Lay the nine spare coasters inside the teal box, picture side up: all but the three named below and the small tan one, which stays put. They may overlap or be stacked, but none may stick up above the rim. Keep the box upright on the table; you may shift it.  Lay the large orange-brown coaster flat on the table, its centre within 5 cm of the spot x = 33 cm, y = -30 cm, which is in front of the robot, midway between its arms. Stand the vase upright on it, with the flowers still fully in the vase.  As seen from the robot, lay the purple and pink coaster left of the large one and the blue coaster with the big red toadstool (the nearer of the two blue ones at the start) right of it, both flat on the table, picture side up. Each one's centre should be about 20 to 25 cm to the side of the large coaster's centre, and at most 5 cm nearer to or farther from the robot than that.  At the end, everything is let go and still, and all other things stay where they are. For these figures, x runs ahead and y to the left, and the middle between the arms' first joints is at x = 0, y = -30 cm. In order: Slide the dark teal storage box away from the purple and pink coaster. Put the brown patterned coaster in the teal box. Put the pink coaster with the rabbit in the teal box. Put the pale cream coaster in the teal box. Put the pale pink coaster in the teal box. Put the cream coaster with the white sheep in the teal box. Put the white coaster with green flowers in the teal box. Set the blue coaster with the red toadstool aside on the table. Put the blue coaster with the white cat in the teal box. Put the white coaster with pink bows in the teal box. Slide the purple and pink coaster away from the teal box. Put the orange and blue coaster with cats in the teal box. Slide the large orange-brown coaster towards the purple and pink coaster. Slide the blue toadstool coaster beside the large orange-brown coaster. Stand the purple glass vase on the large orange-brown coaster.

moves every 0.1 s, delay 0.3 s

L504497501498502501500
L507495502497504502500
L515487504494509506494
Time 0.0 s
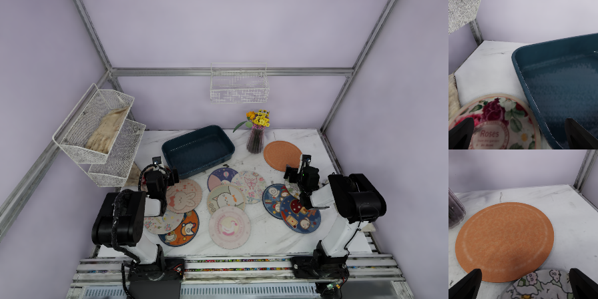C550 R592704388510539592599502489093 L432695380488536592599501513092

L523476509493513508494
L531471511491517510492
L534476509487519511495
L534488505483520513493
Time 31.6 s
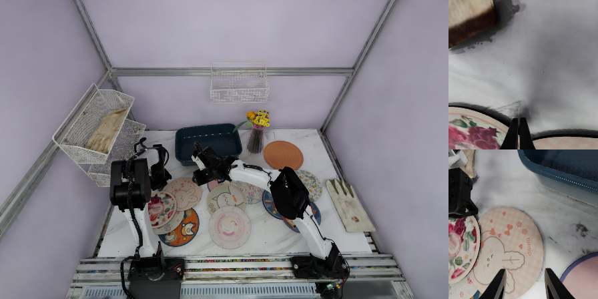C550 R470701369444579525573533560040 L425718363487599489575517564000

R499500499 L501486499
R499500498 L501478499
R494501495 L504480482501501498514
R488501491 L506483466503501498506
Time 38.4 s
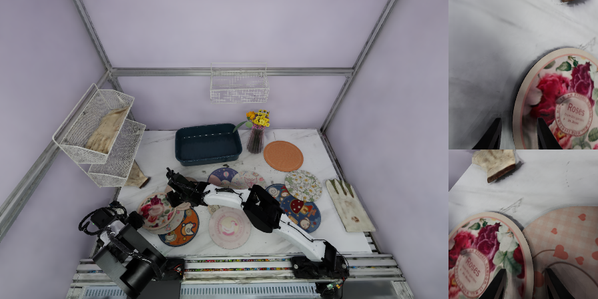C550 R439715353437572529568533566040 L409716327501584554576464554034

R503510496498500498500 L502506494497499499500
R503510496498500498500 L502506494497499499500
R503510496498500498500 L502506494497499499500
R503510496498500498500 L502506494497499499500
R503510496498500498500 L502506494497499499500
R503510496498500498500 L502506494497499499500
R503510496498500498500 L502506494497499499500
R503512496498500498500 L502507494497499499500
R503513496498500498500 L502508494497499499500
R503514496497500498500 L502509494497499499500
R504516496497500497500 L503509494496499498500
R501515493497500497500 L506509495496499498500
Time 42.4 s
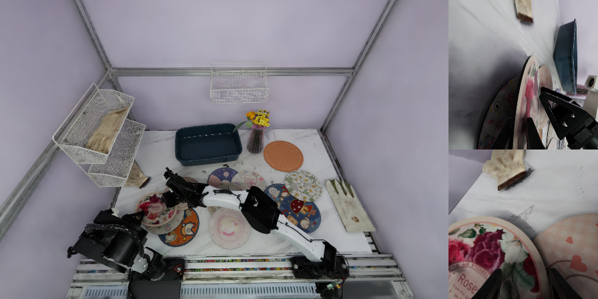C550 R435714352432568527565540565050 L416706332530546584538414534009

R547465511502507495496 L498485500500502504500
R547463515504508497500 L497484501501501504500
R549460517506509498500 L496482501502501504499
R535459518507508500500 L496483502502501503499
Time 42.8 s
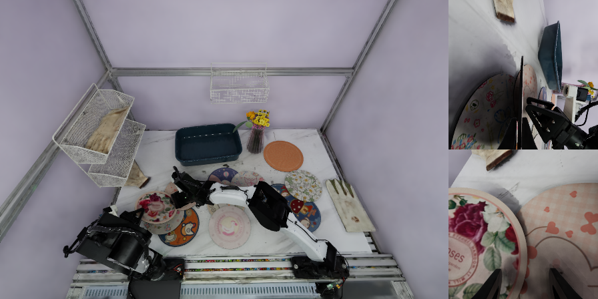C550 R447714349437575521567539563049 L417701332533541585534411530002

R532456521508509501500 L496485503503501503499
R533453522510509502500 L496486503503501503499
R542450522510510501500 L496486503503501503499
R531449523510509503500 L496486503504501503499
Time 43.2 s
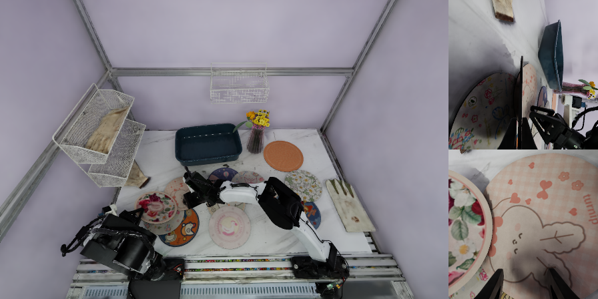C550 R461715349444580522573535559046 L417699332532543585535412531002

R529446525511508504494 L495487504504501503499
R529444524513508505494 L495487504504501503499
R536442523513508504500 L495487504504501503499
R523441523513507506500 L495487504504501503499
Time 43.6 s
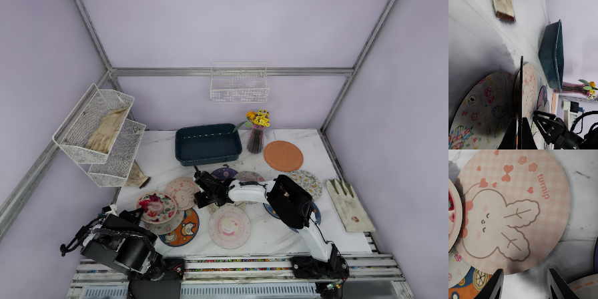C550 R474715350452584524579529554044 L418699332533543584534412532002

R523441526513508506500 L502483500504503503499
R527445524513508505500 L510481496504505502499
R522449520512507505500 L523475494503508500499
R512450520512505507500 L533471493502510498499
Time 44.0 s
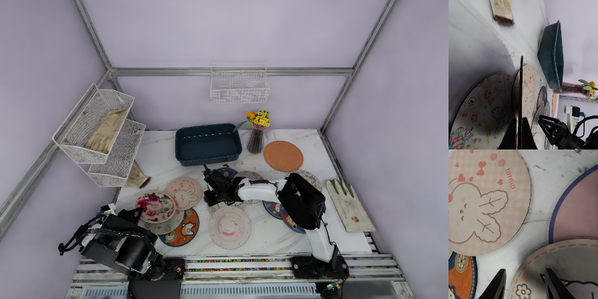C550 R484713351456585528581526552041 L417697332532543584536412531002

R500450519512504508500 L537469493502511497499
R498453517511503508500 L539471500501511496499
R496452517512503508500 L538476505500510494499
R496452518512503508500 L533479509500507494499
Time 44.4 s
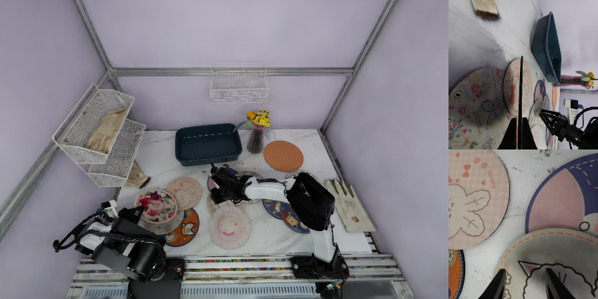C550 R491711353459586530584523550041 L421691330536543582543414526002

R495455516511503508500 L523482510500504493499
R495463513508502507500 L515486509500501493499
R496475509505502506500 L509489510500500494499
R496486506503501504500 L507490511500500495499
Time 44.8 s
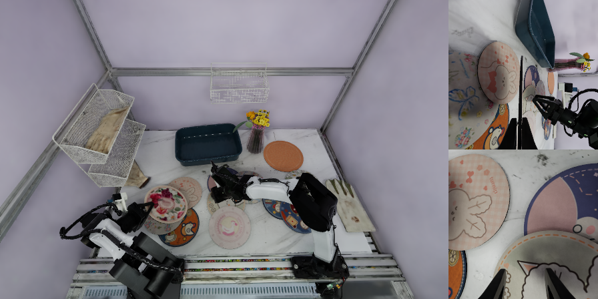C550 R492706354457583535584522550041 L434683331547544576547414520002

R496493503 L506491511501500496499
R497496501 L504493510501500497499
R498497501 L503494509
R498497500 L503495509500500498499
